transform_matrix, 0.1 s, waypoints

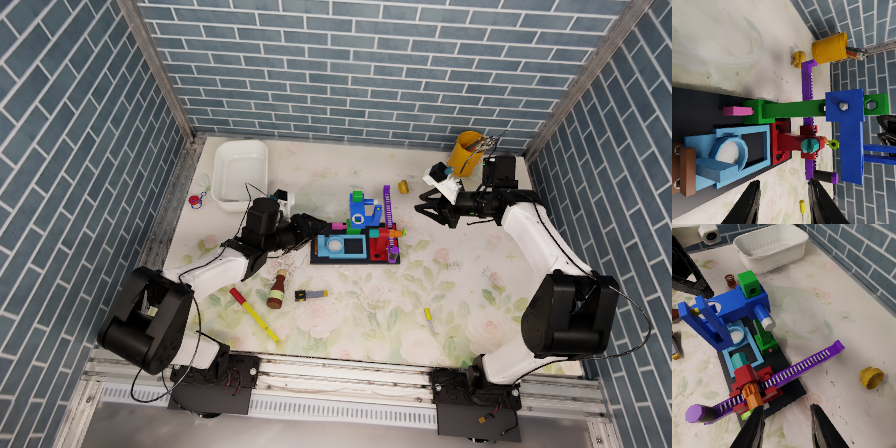R 388 -160 202, 32 77 -55, 92 -39 -1, 33. L 334 93 136, 53 -71 -46, 2 -53 85, 35. Camera -107 35 911, 51 2 -86, 7 -100 2
right matrix: 0.226 0.921 0.318 0.388 0.503 -0.390 0.771 -0.160 0.834 -0.014 -0.551 0.202; gripper: 0.033
left matrix: 0.847 0.023 0.530 0.334 0.461 -0.527 -0.714 0.093 0.263 0.850 -0.457 0.136; gripper: 0.035

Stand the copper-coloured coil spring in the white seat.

right matrix: 0.176 0.807 0.563 0.354 0.320 -0.588 0.743 -0.202 0.931 0.050 -0.362 0.216
left matrix: 0.865 0.020 0.502 0.335 0.307 -0.813 -0.496 0.154 0.398 0.582 -0.709 0.109; gripper: 0.041
